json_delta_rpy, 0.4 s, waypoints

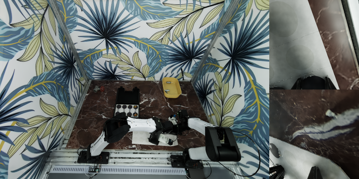R 185 -210 14, 2 51 -86, -2 -86 -51, 0. L 124 -110 15, -4 -10 -99, -92 38 0, 33. Camera -145 32 870, 66 2 -75, 4 -100 1

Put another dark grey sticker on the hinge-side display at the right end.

{"right": {"position": {"x": -7.9, "y": -5.3, "z": -8.8}, "rotation": {"roll": -2.6, "pitch": 2.1, "yaw": -0.6}}, "left": {"position": {"x": -0.2, "y": 1.7, "z": -0.2}, "rotation": {"roll": 3.5, "pitch": 6.4, "yaw": 0.0}, "grip": 0.29}}
